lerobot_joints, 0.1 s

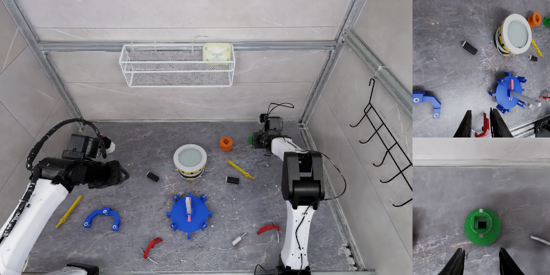R joints -1 126 89 -10 -4 -1, 572 -310 58, 67 5 -74, 3 -100 -4, 40. L joints -10 70 71 -60 15 -19, 284 214 224, 43 -34 -84, 0 -93 38, 20. Camera -120 -51 885, 65 -1 -76, -2 -100 0
{"right_j1.pos": -0.9, "right_j2.pos": 125.7, "right_j3.pos": 89.1, "right_j4.pos": -9.9, "right_j5.pos": -4.1, "right_j6.pos": -0.9, "right_grip.pos": 45, "left_j1.pos": -10.0, "left_j2.pos": 70.1, "left_j3.pos": 70.9, "left_j4.pos": -60.3, "left_j5.pos": 14.8, "left_j6.pos": -18.7, "left_grip.pos": 22}

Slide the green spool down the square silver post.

{"right_j1.pos": -0.2, "right_j2.pos": 126.2, "right_j3.pos": 90.9, "right_j4.pos": -8.6, "right_j5.pos": -2.2, "right_j6.pos": -1.8, "right_grip.pos": 46, "left_j1.pos": -3.3, "left_j2.pos": 69.4, "left_j3.pos": 70.3, "left_j4.pos": -57.5, "left_j5.pos": 21.2, "left_j6.pos": -11.7, "left_grip.pos": 22}
